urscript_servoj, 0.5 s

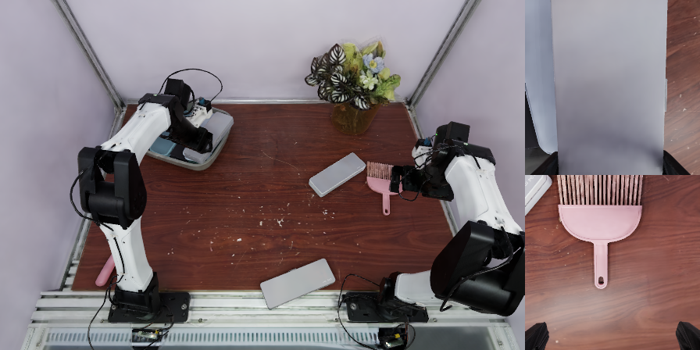R joints -18 81 64 -59 -2 -8, 278 -392 143, 25 -5 -97, -19 -98 0, 94. L joints -8 116 99 -56 10 17, 450 208 122, 26 -21 -94, -46 -89 7, 69. Camera -111 10 846, 53 0 -85, 0 -100 0
servoj([-0.3090, 1.4076, 1.1186, -1.0227, -0.0390, -0.1327]) # right
rq_move(1) # right
servoj([-0.1420, 2.0183, 1.7274, -0.9714, 0.1764, 0.2932]) # left
rq_move(70) # left

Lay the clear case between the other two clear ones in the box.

rq_move(0) # right
servoj([0.0252, 2.1932, 2.0071, -1.0933, 0.2397, 0.3765]) # left
rq_move(121) # left
